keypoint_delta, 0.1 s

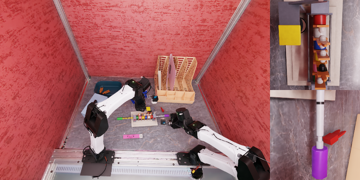R 277 784 382, -22 75 63, -6 -65 76, 38. L 65 684 407, 28 96 3, 7 1 -100, 42. Camera 872, 2 77 63, 100 -2 0

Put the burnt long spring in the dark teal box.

R500500500500503496500497503 L507520499492501489490505498
